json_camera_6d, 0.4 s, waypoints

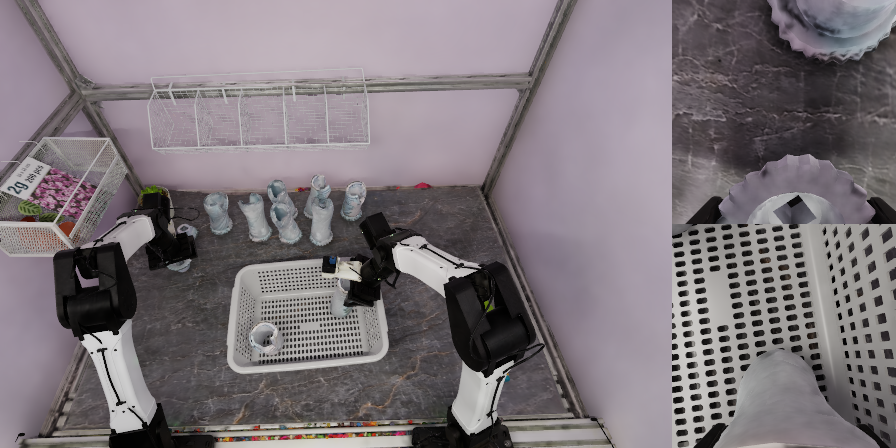R 33 166 894, -49 53 69, 8 -76 64, 62. L -442 100 1016, -8 42 90, 93 -29 21, 70. Camera 876, -1 -64 -77
{"right": {"position": [0.033, 0.166, 0.894], "rotation": [-0.867, -0.369, -0.336, 0.076, -0.763, 0.641], "gripper": 0.062}, "left": {"position": [-0.442, 0.100, 1.016], "rotation": [-0.350, -0.860, 0.372, 0.933, -0.288, 0.214], "gripper": 0.070}}

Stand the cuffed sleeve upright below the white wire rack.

{"right": {"position": [0.032, 0.163, 0.895], "rotation": [-0.865, -0.364, -0.344, 0.073, -0.771, 0.632], "gripper": 0.020}, "left": {"position": [-0.443, 0.101, 1.016], "rotation": [-0.351, -0.859, 0.372, 0.933, -0.288, 0.214], "gripper": 0.029}}
